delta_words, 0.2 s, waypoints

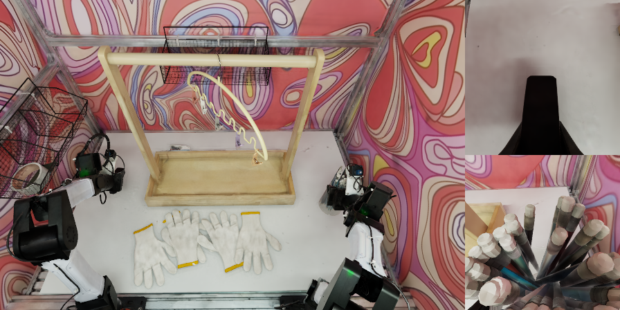R 362 736 465, 1 50 87, 100 1 -2, 79. L -460 831 565, -6 78 62, 100 9 -2, 31. Camera 884, 0 77 64, 100 0 0

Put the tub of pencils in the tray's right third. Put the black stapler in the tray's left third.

R left 1 up 1 away 2 tipaway 1 ccw 1 close 41 L up 3 away 3 tipaway 1 close 31
